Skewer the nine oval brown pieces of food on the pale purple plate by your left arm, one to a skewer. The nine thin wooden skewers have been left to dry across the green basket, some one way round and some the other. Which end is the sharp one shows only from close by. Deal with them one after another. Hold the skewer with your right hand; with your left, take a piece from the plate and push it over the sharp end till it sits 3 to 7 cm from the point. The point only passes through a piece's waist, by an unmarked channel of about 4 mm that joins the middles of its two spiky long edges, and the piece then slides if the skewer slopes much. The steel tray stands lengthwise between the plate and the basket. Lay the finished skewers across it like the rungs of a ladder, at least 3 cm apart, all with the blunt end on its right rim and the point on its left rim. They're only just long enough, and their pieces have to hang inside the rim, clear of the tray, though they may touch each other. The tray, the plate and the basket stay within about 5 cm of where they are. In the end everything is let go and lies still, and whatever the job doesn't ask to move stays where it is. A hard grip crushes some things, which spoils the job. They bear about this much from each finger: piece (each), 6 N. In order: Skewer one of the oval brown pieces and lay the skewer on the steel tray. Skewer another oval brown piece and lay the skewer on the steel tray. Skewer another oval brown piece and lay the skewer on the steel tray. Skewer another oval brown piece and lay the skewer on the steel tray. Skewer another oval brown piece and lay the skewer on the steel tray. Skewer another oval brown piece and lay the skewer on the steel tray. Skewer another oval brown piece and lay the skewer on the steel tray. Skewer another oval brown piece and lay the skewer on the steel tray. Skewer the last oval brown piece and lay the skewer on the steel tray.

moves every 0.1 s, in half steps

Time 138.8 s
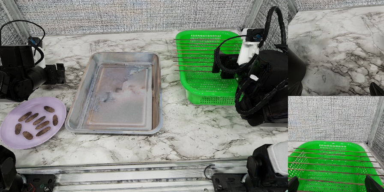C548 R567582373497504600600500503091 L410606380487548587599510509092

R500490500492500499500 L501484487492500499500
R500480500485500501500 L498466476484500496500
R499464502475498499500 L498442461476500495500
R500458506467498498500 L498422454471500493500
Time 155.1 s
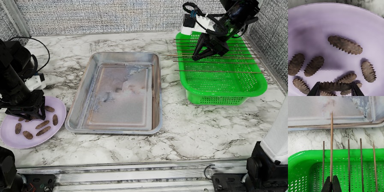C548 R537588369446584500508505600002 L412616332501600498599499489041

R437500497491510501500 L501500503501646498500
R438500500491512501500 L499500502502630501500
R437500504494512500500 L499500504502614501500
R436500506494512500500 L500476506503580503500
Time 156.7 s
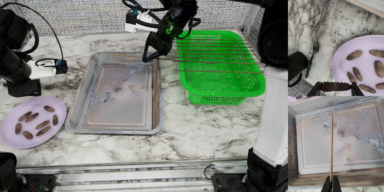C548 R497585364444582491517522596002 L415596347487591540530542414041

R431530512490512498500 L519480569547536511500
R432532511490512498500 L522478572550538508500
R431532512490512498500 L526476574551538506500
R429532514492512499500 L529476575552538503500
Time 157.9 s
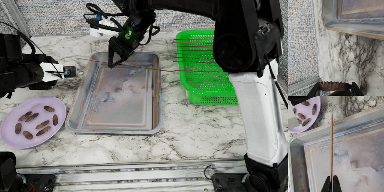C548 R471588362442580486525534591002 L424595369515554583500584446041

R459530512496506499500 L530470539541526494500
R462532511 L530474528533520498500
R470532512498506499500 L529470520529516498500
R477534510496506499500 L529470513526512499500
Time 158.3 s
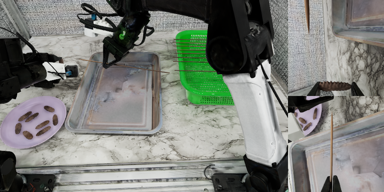C548 R467588362441580486526535590002 L427593373521544587499589455041

R476532512 L529480507520510499500
R474534512 L530490505515510499500
R474532512 L524492505513508499500
R477532510 L516494504511506500500
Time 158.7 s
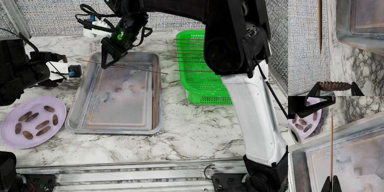C548 R465589362441579485526536589002 L430592373525541588497591458041

R480530514 L509494504511504500500
R482530513 L507494503509502499500
R484530513 L507496503509502499500
R484530513 L507498503508502501500
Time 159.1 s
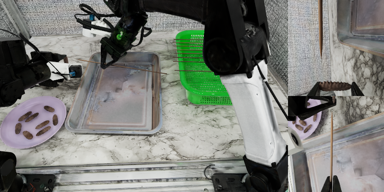C548 R465589362441579485527536589002 L431592373525540588497591460041

R484530513 L504496501506502500500
R488528510 L503490503506500500500
R493516508 L500488504506500500500
R498504506 L501492503
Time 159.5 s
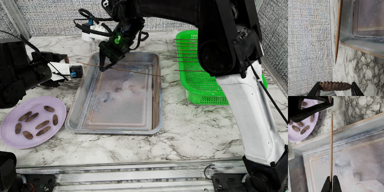C548 R463592363441579485527537589002 L432591373526537589497593462041

R500500504
hold
L498504499
L498504499
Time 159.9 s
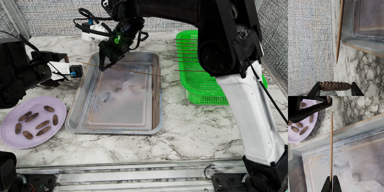C548 R463592363441580486527536589002 L432591374526536589497593463041

L498504499
L498504499
hold
L506504500
L513504501
L517504500
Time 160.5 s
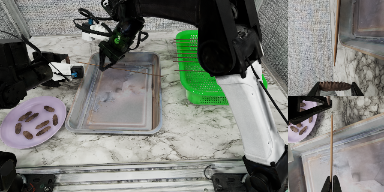C548 R463592363441580486528536589002 L433592373526537589496593462041

L518500503
L511498504
L509496504
L511494506
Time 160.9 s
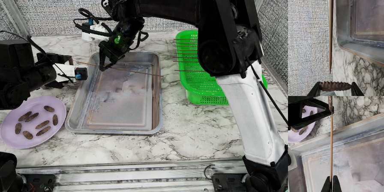C548 R463592363441580486528536589002 L435593373526538589495592462041

L511492506
L506492507
L500490506502496494500
L500488506502498494500
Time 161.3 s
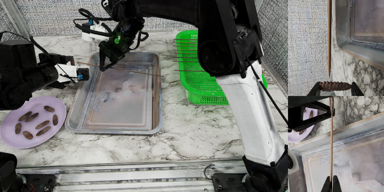C548 R463592363441580486528536589002 L436593373526539589495592462041

L502488505502498494500
L502490505
L502490505
L502490505
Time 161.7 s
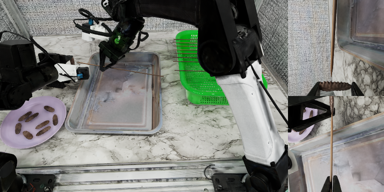C548 R463592363441580486528536589002 L436593373526538589497592462041

L502492505
L501492503
L501494503
L501496503
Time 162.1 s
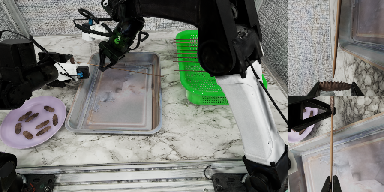C548 R463592363441580486528536589002 L436592374526537589497592462041

L500496500
hold
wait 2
L503500497
L506500496
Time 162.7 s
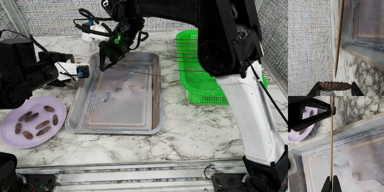C548 R463592363441580486528536589002 L437592374526537589497593462041

L508500495
L508500495
L508500495
L508500495
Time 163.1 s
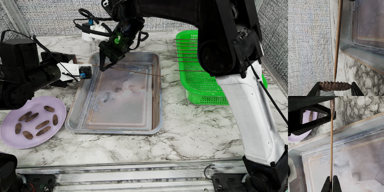C548 R463592363441580486528536589002 L439592373527537589496593462041

L508500495
L508500495
L508500495
L513498494
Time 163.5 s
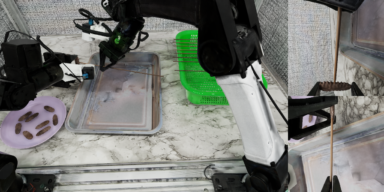C548 R463592363442580486528536589002 L441592373526537589496593462041

L511498493
L513500494
L512500496
L510500497
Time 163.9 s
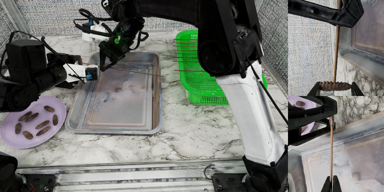C548 R463593363442580486528536589002 L444592372527537589496593462041

L509500499
L511500500
L511500500
L511500500
